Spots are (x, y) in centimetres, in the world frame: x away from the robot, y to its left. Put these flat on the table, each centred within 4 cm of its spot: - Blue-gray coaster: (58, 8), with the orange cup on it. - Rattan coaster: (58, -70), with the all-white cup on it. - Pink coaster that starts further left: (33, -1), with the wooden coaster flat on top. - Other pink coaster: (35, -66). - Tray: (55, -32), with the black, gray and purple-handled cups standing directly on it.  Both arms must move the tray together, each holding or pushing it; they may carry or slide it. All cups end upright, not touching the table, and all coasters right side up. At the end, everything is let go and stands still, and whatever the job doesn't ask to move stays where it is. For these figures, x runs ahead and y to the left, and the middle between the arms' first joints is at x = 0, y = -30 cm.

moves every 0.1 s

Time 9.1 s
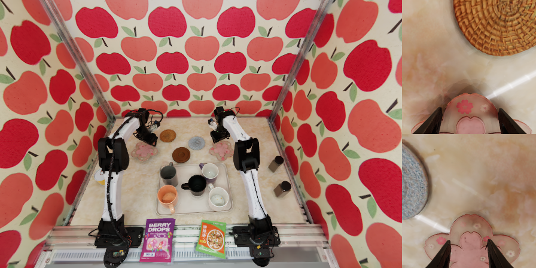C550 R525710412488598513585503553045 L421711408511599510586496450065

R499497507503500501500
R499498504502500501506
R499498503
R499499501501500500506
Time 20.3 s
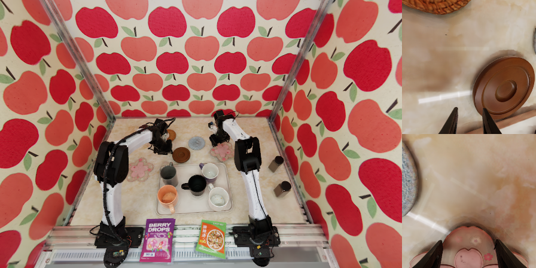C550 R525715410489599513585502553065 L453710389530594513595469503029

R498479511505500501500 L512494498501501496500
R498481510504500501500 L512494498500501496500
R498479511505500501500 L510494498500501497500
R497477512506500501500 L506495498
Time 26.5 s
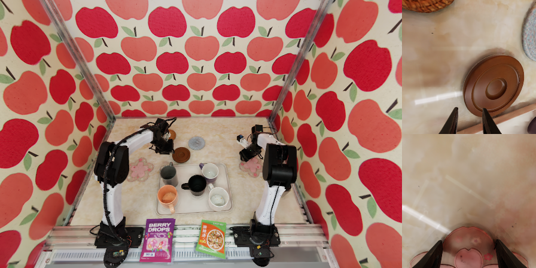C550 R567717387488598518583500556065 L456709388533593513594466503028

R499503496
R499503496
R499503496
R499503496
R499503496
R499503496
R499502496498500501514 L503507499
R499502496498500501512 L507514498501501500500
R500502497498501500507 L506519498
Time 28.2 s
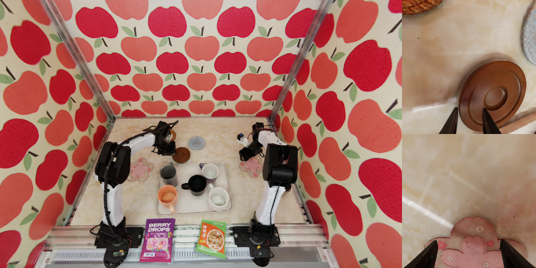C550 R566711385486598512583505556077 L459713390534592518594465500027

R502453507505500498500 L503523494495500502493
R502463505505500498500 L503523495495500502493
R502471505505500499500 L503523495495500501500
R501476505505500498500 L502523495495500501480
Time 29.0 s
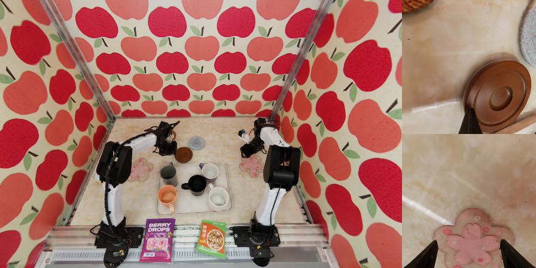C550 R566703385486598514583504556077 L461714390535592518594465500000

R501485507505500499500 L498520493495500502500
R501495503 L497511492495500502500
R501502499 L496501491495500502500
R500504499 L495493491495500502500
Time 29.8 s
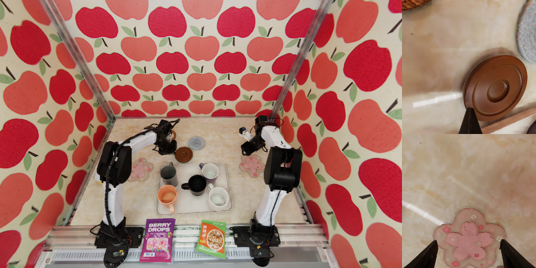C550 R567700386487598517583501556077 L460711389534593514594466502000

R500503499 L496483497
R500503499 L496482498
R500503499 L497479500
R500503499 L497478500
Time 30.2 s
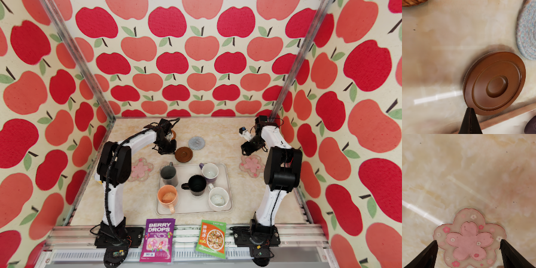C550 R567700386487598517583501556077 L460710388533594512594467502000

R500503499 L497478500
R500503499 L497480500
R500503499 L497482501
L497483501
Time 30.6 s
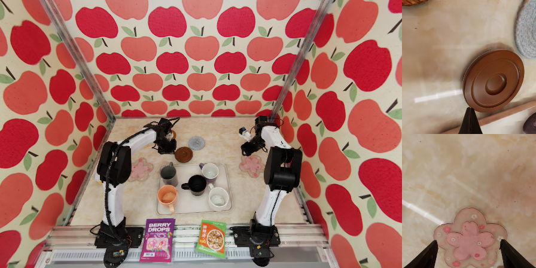C550 R567700386487598517583502556077 L460708388532594511594467503000

L497483502503500499500
L497482502503500499500
L497482502503500499500
L498483502503500499500
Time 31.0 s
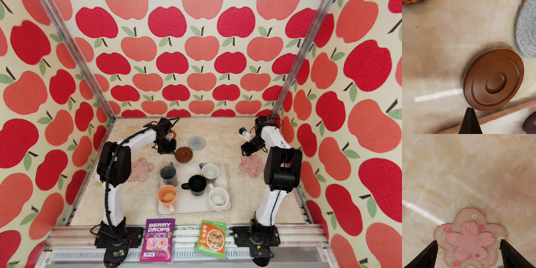C550 R567701386487598516583502556077 L460708387532594511594467503000

L499485502504500499500
L500489502503501499500
L500495501
hold
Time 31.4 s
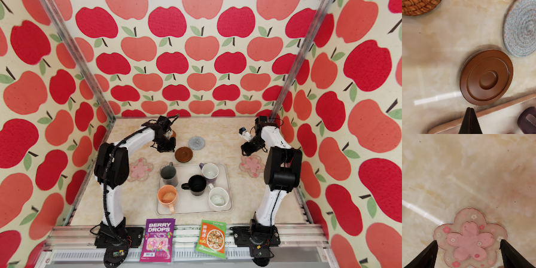C550 R567700386487598517583501556077 L460703388534593514594466501000

L499503500
L499503500
L499503500
L500503500
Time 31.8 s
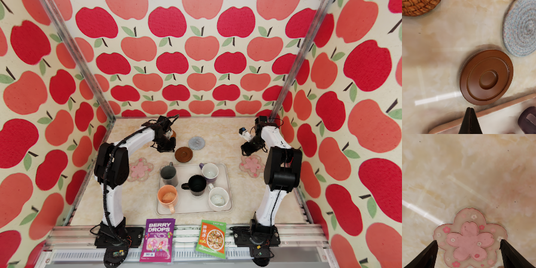C550 R567701386487598517583502556077 L460703388534593514594466501000

L499503500
L500503500
L500503500
L500503500
L500503500
L500501500499499500528
L500499499499499500528
L500499500499499500519
hold
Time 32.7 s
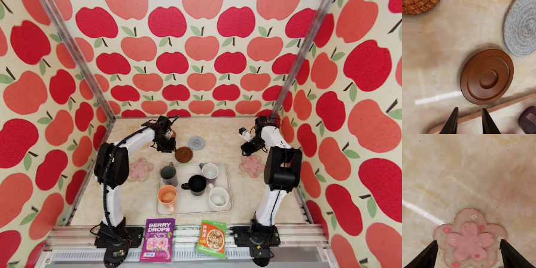C550 R567701386487598517583502556077 L460703388533593514594466501028

L501506502
L503514502
L504520503
L505525503
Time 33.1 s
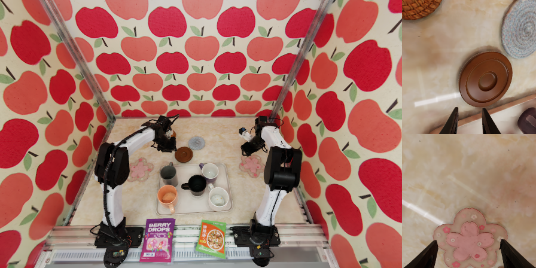C550 R567701386487598517583502556077 L460703389534593515594466500028

L504524500
L503519498
L502513499
L502510499
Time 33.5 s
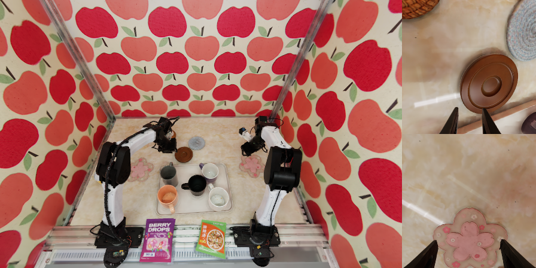C550 R567701386487598517583502556077 L460707389534593515594466500028

L502510498
L501510497
L500508498
L500504499
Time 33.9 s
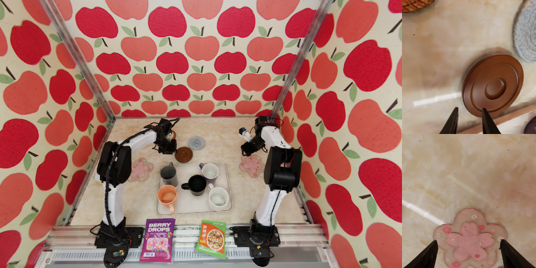C550 R567701386487598517583502556077 L460710389533593514594466502028

hold
hold
hold
L503505499
L505511499
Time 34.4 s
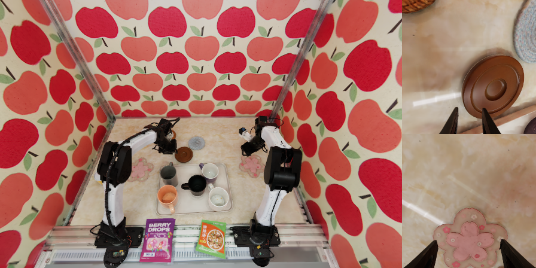C550 R567701386487598517583502556077 L461710389534593514594466502028

L505516498
L504519499
L502517500
L501515502
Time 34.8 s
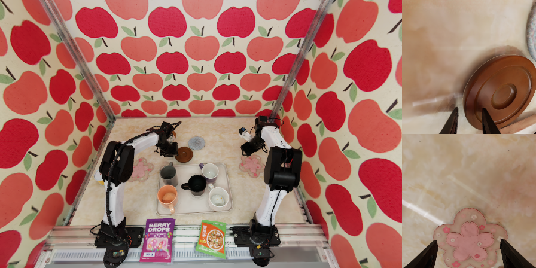C550 R567701386487598517583502556077 L461715388533593513594466503028

L501512502
L501512502
L502513500
L503513498
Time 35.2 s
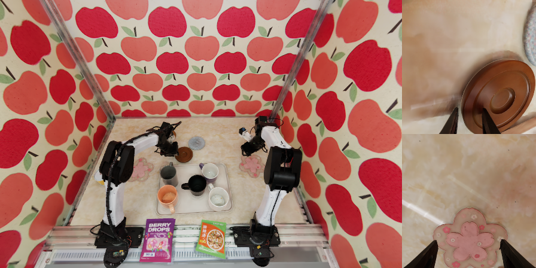C550 R567701386487598517583502556077 L462716389534593515594465502028

L504512497499501501493
L505513496499501502493
L505512495498501502493
L505512494497501502500
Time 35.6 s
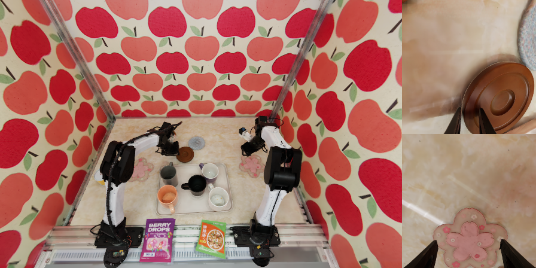C550 R567701386487598517583502556077 L463716390535592517593464501021

L502513493496501502480
L501513492496501502481
L500514491496501503487
L500514491496501503487
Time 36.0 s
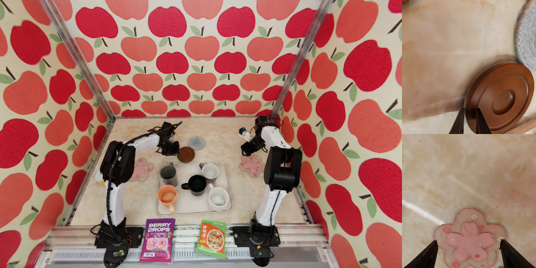C550 R567701386487598517583502556077 L464715391536592518593463501014

L500514491496501503487
L499504492496501503490
L498495492496501503490
L497481492496501503490
L495468493497501502490
L495462495
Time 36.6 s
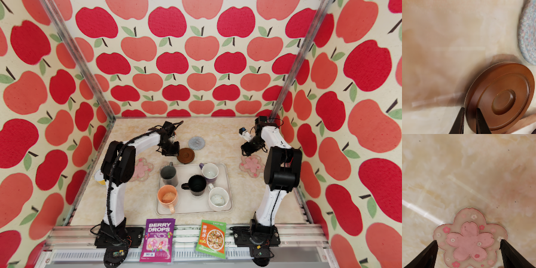C550 R567701386487598517583502556077 L464714388533594512594467503014

L496459500
L498463503503500499490
L499467505504500498490
L499471505505500498490
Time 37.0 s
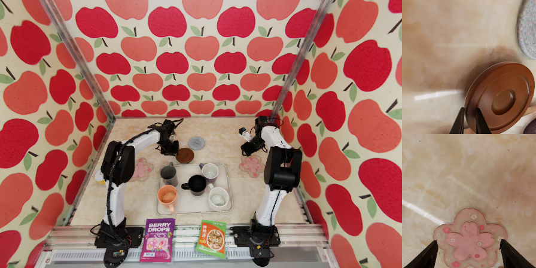C550 R567701386487598517583502556077 L463711387531595509595469504014

L500471506506500497490
L501471508506500497490
L501471508507500497490
L501472508507500497490
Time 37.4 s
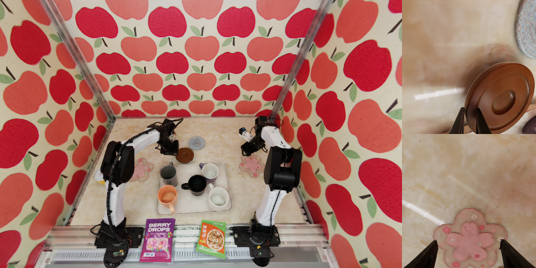C550 R567701386487598517583502556077 L463710387531595509595469504014

L501476507506501497490
L501486505504501498490
L501497502
L500504499
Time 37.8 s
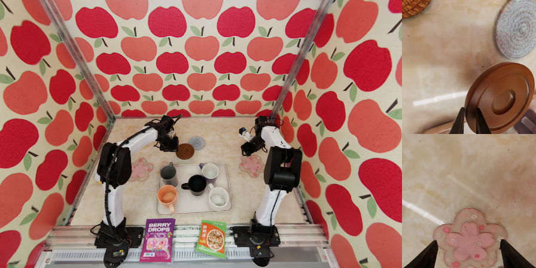C550 R567701386487598517583502556077 L464703389533593515594467501014

L500505499
L500505499
L500505499
L500505499
L500505499
L500505499
L500505499
L500505499
L495504507499502500490
L491504516499505500490
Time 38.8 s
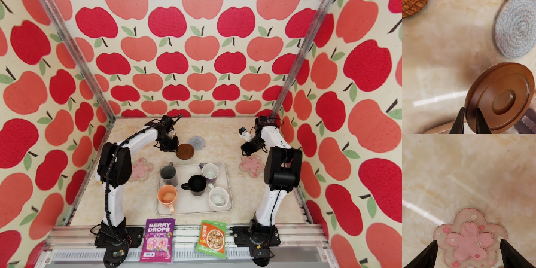C550 R567701386487598517583502556077 L463703389534593514594466500014

L481501525499509500490
L472497530499511501490
L478496518499510501490
L473496505498511501490
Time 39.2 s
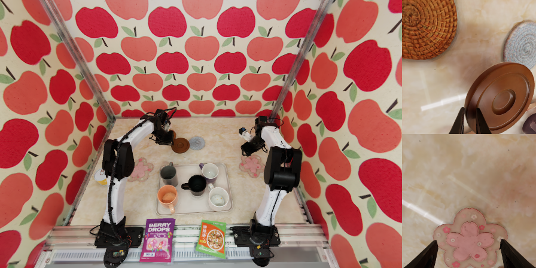C550 R567701386487598517583502556077 L455703400535593514594466493014

L469497493497514501490
L464496493497515500490
L459495492498515500490
L457496488499515500490
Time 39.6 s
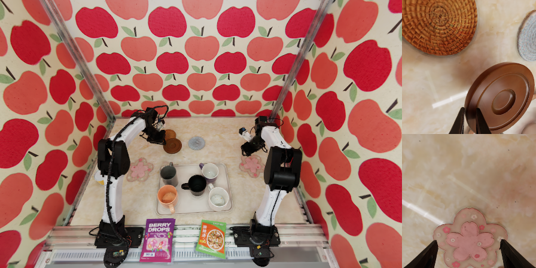C550 R567701386487598517583502556077 L443701399535593509593466483014

L459497482498517500490
L473496482498514500490
L474494479498514499490
L472492475499515499490
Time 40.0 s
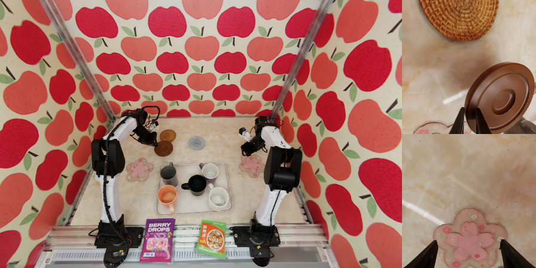C550 R567701386487598517583502556077 L433702397535593504591467473014

L466490472499516499490
L472486477500512499490
L472484477501513499490
L473486474501514499490
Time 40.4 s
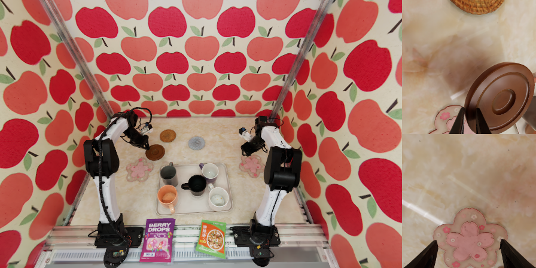C550 R567701386487598517583502556077 L421703391536593498586466462014

L468488469500516499490
L474489474500512499490
L473491474500513499490
L473495471500514499490
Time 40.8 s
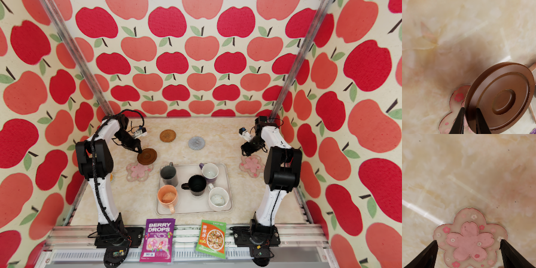C550 R567701386487598517583502556077 L411704385537593495581465453014

L470497468500515500490
L471504470500514500490
L478508476500514501490
L486508482500512501490
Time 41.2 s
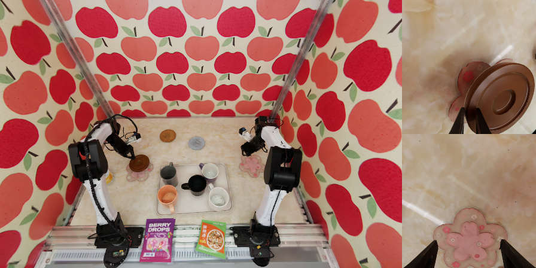C550 R567701386487598517583502556077 L403707378537592489575464444014

L493509489501509501490
L495510493501506501490
L497510494500503501490
L497508495
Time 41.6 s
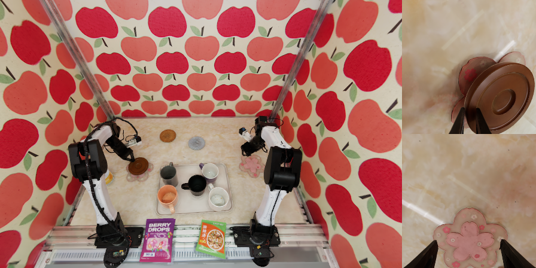C550 R567701386487598517583502556077 L402711377537592489571465439014

L497507496
L498508495
L498509495
L498511494
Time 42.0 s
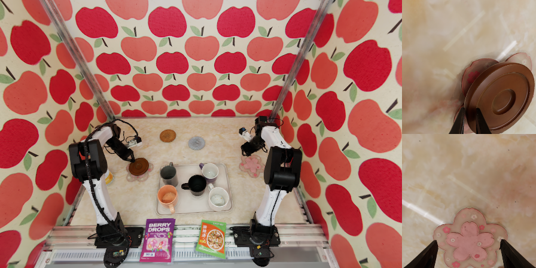C550 R567701386487598517583502556077 L402713377536593491571466438014

L498510494
L499509493497500501490
L499507492496500501490
L499506492496500501490
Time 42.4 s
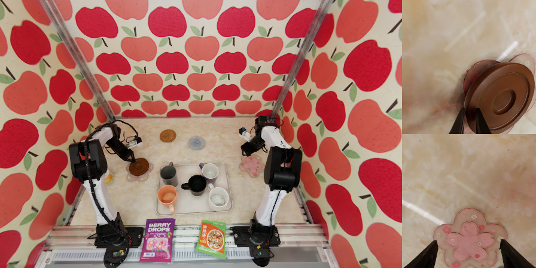C550 R567701386487598517583502556077 L401714377536593491571467438014

L499506492496500501490
L499506492496500501490
L499506492496500501490
L499506492496500501490
L499505492496500501490
L499504492496500501490
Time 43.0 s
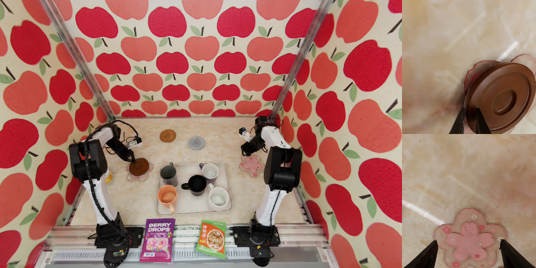C550 R567701386487598517583502556077 L401714377536593492571467438014

L499504492496501501490
L499503493496501500490
L500503493496501500490
L500503493496501500490
L500503493496501500490
L500503493496501500490
L500503493496501500490
L500503493496501500490
L500503493496501500490
L500503493496501500490
L500503493496501500490
L500502493496501500516
L500502493496501500516
L500502493496500500513
hold
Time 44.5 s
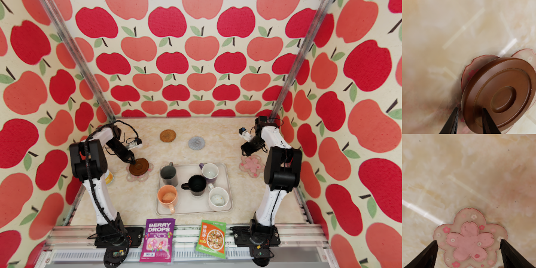C550 R567701386487598517583502556077 L401715376535593488571465438028

L499491501
L498482501
L496471502
L495462505
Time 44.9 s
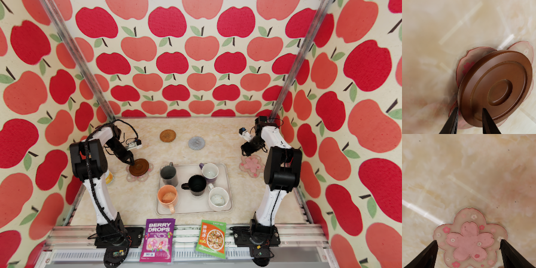C550 R567701386487598517583502556077 L400713373534592482571462441028

L501452519509496499500
L508447528515494499500
L518441538520489499540
L527431548524486499540
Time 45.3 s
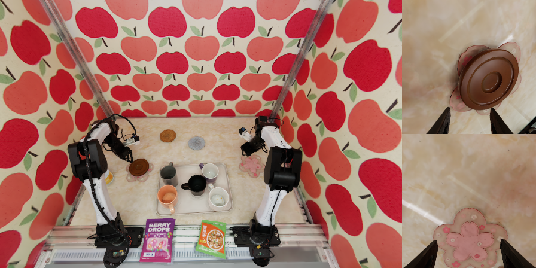C550 R567701386487598517583502556077 L400706375533593484575464444056

L538424562529483499540
L545424570532482498526
L550436575532481497517
L550447580532480496500
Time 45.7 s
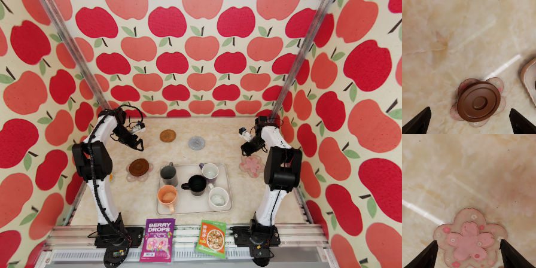C550 R567701386487598517583502556077 L412694390529596503583476449092

L550459585533480496500
L549470588534479497500
L547486589533479497500
L545493590534479496500
